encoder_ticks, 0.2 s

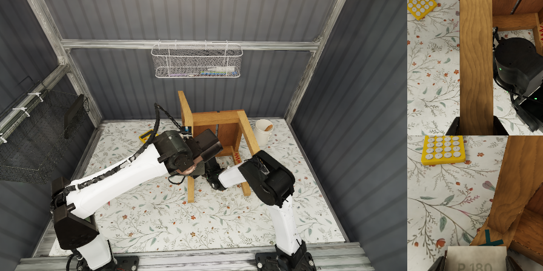R joints 39 122 60 33 3 1, 420 29 41, 70 51 -50, 59 -80 1, 54. L joints -60 99 106 -79 -29 -56, 253 28 262, 55 1 -84, 2 -100 0, 28. Camera -121 -5 805, 68 -3 -73, -2 -100 2
2497,3434,2727,2419,2078,2054,54,1365,3180,3256,1148,1723,1405,28

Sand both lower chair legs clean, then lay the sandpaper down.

2543,3386,2618,2412,2097,2076,50,1364,3180,3247,1156,1723,1404,19
